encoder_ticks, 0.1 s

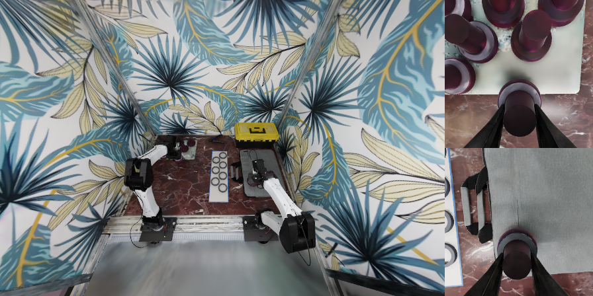R joints 8 62 42 -47 5 11, 240 -286 98, 37 -4 -93, -8 -100 1, 40. L joints -4 112 83 -40 -3 -4, 449 276 63, 35 1 -94, -1 -100 -2, 43. Camera -110 -56 888, 62 -2 -79, -2 -100 2
2140,2753,2524,1512,2110,2176,40,1997,3325,2994,1596,2018,1998,43

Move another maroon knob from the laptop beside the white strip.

1997,2731,2522,1515,2045,2045,0,1955,3256,2923,1623,2000,1947,0
